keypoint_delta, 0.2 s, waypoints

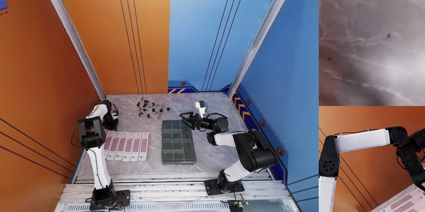R 111 576 433, -97 -19 17, 3 57 82, 89. L -365 827 524, 1 100 -5, 100 -2 -5, 27. Camera 847, -2 74 67, 100 3 0

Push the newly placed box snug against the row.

R500500500500497496500502504 L494487489493502509502501509
